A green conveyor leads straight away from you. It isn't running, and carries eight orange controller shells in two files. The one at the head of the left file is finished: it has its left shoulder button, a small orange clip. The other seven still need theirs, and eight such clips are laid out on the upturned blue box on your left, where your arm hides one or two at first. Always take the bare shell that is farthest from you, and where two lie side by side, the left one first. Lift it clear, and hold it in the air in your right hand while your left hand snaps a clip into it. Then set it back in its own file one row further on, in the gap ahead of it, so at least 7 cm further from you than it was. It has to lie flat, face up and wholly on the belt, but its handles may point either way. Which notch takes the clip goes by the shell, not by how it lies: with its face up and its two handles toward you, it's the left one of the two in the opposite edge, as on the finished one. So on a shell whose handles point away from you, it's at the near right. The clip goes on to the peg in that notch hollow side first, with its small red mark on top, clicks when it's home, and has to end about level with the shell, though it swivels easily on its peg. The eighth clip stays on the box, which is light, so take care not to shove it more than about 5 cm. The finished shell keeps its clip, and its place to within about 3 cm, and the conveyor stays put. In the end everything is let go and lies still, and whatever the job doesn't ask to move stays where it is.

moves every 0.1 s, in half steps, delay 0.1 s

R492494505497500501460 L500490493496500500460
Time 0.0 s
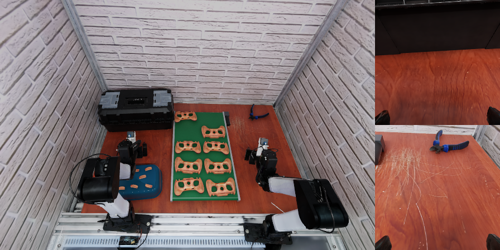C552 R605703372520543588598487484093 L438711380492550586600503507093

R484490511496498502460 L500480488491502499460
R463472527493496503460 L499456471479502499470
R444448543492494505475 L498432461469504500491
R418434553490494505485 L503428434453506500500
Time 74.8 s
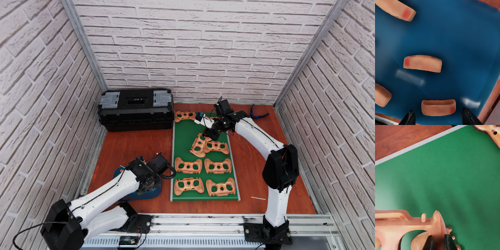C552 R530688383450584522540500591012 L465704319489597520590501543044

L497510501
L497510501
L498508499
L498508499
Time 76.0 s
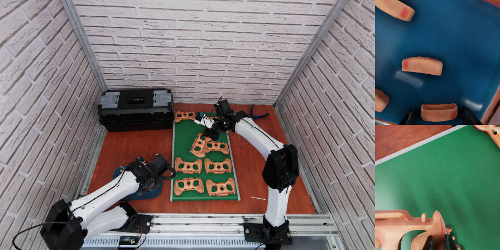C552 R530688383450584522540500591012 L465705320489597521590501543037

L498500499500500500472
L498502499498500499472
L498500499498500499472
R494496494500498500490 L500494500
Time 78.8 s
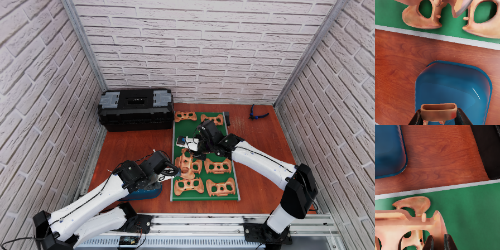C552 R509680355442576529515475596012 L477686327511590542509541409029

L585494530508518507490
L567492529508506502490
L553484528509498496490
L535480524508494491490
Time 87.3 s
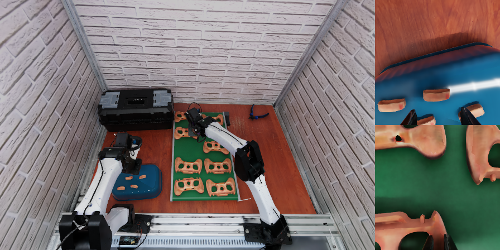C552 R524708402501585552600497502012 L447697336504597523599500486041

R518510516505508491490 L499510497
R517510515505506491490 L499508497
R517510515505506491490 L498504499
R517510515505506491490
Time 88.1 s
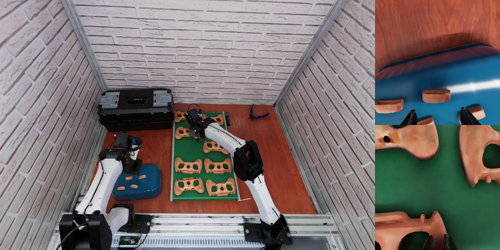C552 R525709403505584554600494500011 L447699336504597523599499488041

hold
hold
hold
hold
R500496500500500500514
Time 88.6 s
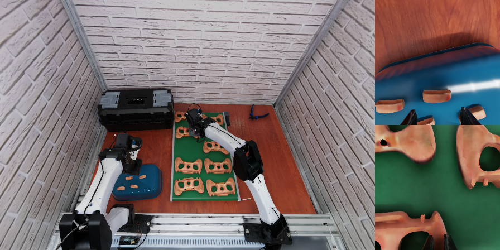C552 R526709404506584554600494499011 L447699336503597523599499488041

R498492499500500500512
R499484497500500500512
R500480496
R505466489497498498505
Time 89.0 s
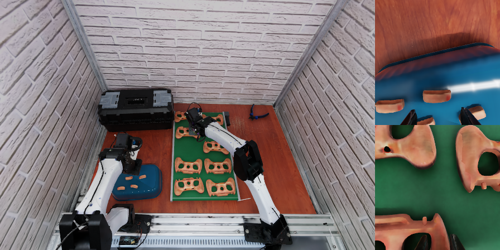C552 R525708404505583555600494499023 L447699336503597523599499488041

R509452485
R527438472496498500500
R544428459
R570424439496500502500
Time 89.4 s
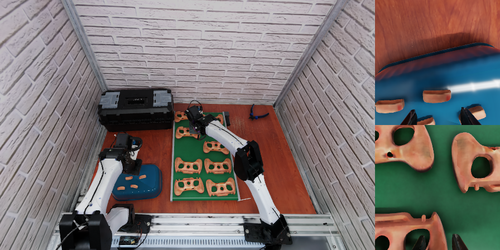C552 R528704403507584554600493498027 L447699336503597523599499488041

R583420429
R590432421500498507500
R589450423503496511500
R583470424503494511500
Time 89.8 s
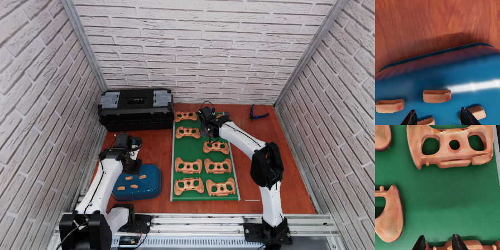C552 R545696391510585551600492494027 L447699336503597523599499488041

R580482427503494511500
R566490437503492511500
R558498444503492511500
R540508454503492511500
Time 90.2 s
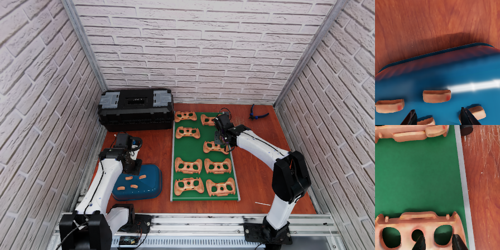C552 R560697380509586550600494492027 L447699336503597523599499488041

R527514463503492511500
R511510474504490509500
R501502482504490509500
R494492487505490508500
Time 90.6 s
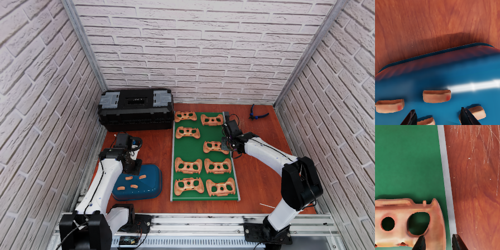C552 R566701376508587549600496492027 L447699336503597523599499488041

R492486490505492508500
R490484489503492507500
R491486488501492505500
R492486486501492505500
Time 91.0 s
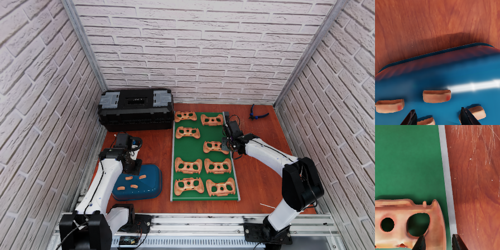C552 R566702376506586550600497492027 L447699336503597523599499488041

R494486487501492505500
R495488490502494504500
R494494494
R498502496
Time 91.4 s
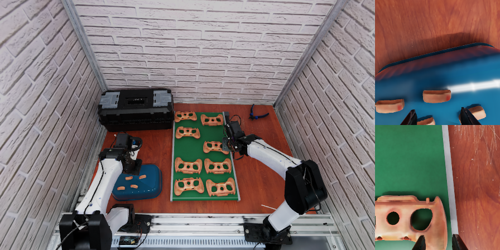C552 R565699375503586551600500495027 L447699336503597523599499488041

R499504497
hold
hold
hold
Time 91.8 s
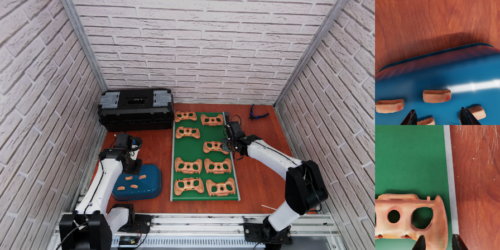C552 R565700375503586551600500495027 L447699336503597523599499488041

R501508503 L500504500
R500514507 L498508499
R502526513497500501500 L497516501
R501536517 L498520503
R500544519 L499518509
R499540513 L498512511
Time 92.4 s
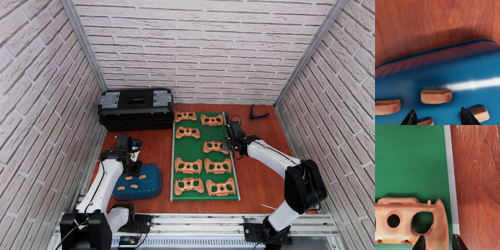C552 R565702377502586551600500495027 L447702334503598520599499488041

R498534511 L498508511
R499530509 L498508511
R502534508 L499510509
R503540507 L498510511
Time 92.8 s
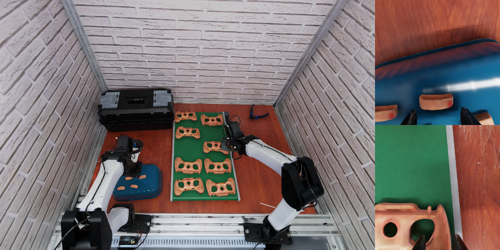C552 R565704378501585552600501496027 L447704335503598521599499488041

R501538505 L498508511
R501534505 L498506511
R501532505 L498506508
R501528503 L498504508
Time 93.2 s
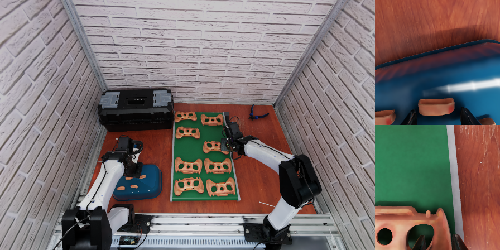C552 R565706379501585552600501496027 L447705335503598521599499488041

R502528501 L499502506
R503526499 L498500508
R503524499 L498498508
R501524498 L498500508
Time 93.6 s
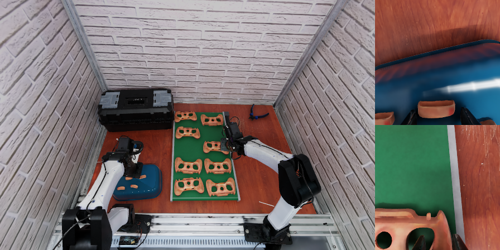C552 R565707379501585552600501496027 L447705335503598521599499488041

R502524497494502499500 L498500508
R502520497 L499500506
R501510498
hold
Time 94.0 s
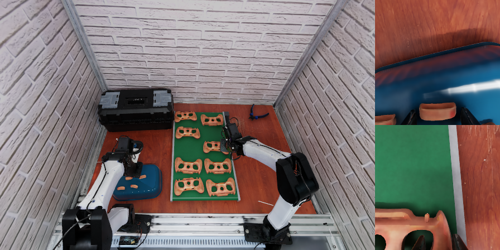C552 R565710379502586550600500496027 L447705336503597523599500488041

hold
hold
hold
R500500500499502502472 L500500500500500500460
R500500500499500502472 L500500500500500500460
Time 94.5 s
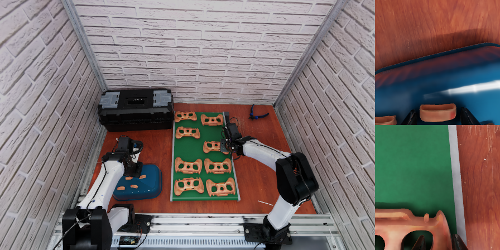C552 R565710379502586550600500495012 L447705336503597523599500487029

R500500500500500500489 L500500500500500500472
R500500500500500500489 L500500500500500500472
R500500500500500500489 L500500500500500500472
R500494500 L500494500
R500486500 L500486500
R498468499500498500490 L505470499500506500490
R497448498500496500490 L510454499501510503490
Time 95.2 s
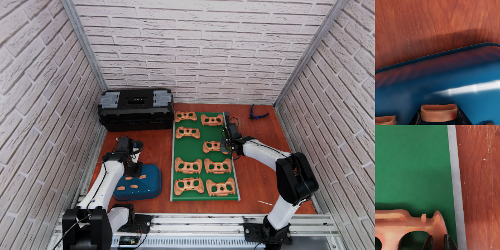C552 R565710379502587550600500495012 L447705335503597522599500487029

R483426497502486501490 L525434501502522504490
R471404498507474504490 L538422500503534507490
R453394493511456505490 L557424495503550511490
R440392487513442506490 L567430489502558513490
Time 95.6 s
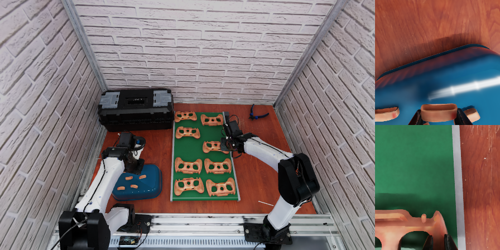C552 R563703378498588547600501503012 L452695338505597524596502473029

R421408480511428505490 L578442484501564517490
R406422473511420505490 L580452483500566519490
R395438469511416505490 L585462484500566519490
R392446465513414506490 L584468488502566520490
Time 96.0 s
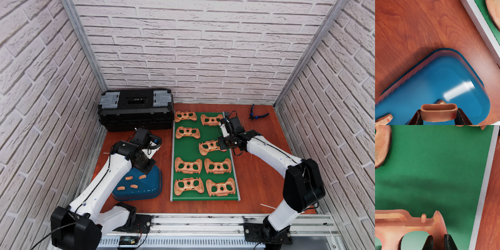C552 R553696375481587545594502535012 L466688336506597524579510440029

R389446467515412507490 L587468492503566518490
R388448469515412509490 L589468493506566518490
R386454468515412509490 L582474496506566518490
R386468464512412507490 L577482497506568518490
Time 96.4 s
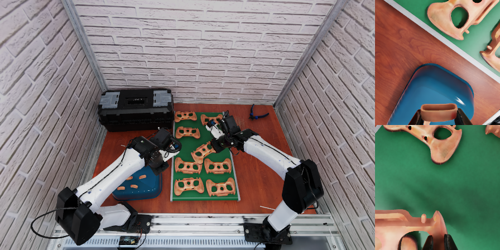C552 R538691371462585537573503568012 L482685336507597523551516416029

R389478459510412506490 L567494501506568518490
R390476457509412505490 L563504503506570518490
R401474459509420508490 L552508506508564514490
R412472460508426507490 L548506510508558510490
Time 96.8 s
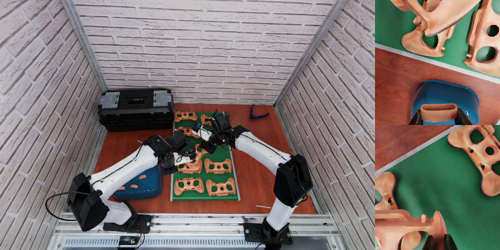C552 R524691367451584523546502589012 L490686335505598520522519404029

R434478462505442508490 L538500511509546505490
R450480467503454507490 L532496510508536502490
R470482472501470505490 L525492508507522500490
R479482478501480505490 L519488507505514499490
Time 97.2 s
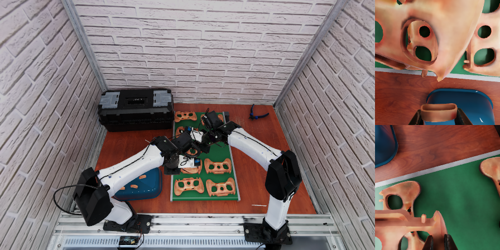C552 R516690364445583511521501598012 L494689337506598521499521402029

R483482482501486505490 L516488505504508498490
R483482485503488507490 L512488503504506498490
R482480487503490507490 L512486503
R482482487501490505490 L512486503
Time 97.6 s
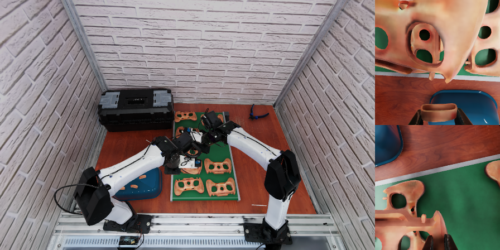C552 R515690363444583509519501598012 L495689337506597522497522402029

R486482489501492505490 L511488502
R490484494502494504490 L507494500
R497488498
R500492500
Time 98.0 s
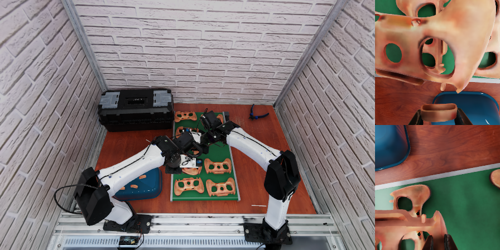C552 R513689362443582508515501599012 L496687337508597523496523403029

R500494500
R500494500
R500494500
R500494500
R500494500
R502496501
R502496501
R502496501
R502496501
R502496501
R502496501
R502496501
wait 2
